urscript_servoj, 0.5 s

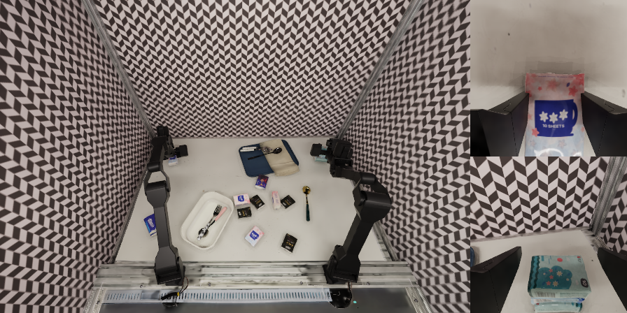R joints -11 117 68 28 0 0, 562 -413 124, 92 -18 -35, -19 -98 -1, 79. L joints 12 149 132 -48 0 0, 586 427 23, 41 9 -91, 20 -98 0, 42. Camera -110 67 878, 63 0 -78, -1 -100 -1
servoj([-0.1935, 2.0422, 1.1954, 0.4895, -0.0057, 0.0047]) # right
rq_move(21) # right
servoj([0.2061, 2.6074, 2.3109, -0.8438, 0.0004, 0.0026]) # left
rq_move(131) # left

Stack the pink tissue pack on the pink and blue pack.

rq_move(19) # right
servoj([0.2062, 2.6139, 2.3103, -0.8372, 0.0004, 0.0026]) # left
rq_move(50) # left
